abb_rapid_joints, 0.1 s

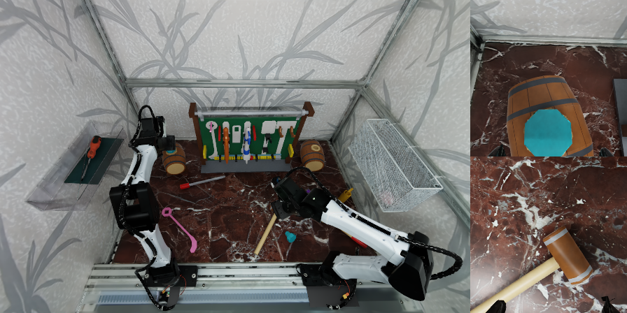R joints 44 71 57 -52 13 17, 229 -134 149, 44 11 -89, 40 -91 8, 65. L joints 11 107 96 -33 5 5, 518 380 218, 72 4 -69, 5 -100 0, 60. Camera -116 67 883, 64 -1 -77, -1 -100 1
T_ROB_R: MoveAbsJ [44.3,70.8,56.9,-51.9,13.2,17.4], vmax, fine, tool0;
T_ROB_R: g_MoveTo 65.0;
T_ROB_L: MoveAbsJ [10.6,106.6,96.4,-32.9,5.0,4.8], vmax, fine, tool0;
T_ROB_L: g_MoveTo 60.2;

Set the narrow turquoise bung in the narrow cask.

T_ROB_R: MoveAbsJ [42.6,69.7,58.8,-64.2,7.3,16.1], vmax, fine, tool0;
T_ROB_R: g_MoveTo 65.9;
T_ROB_L: MoveAbsJ [10.5,106.9,96.3,-32.9,4.7,4.7], vmax, fine, tool0;
T_ROB_L: g_MoveTo 60.8;
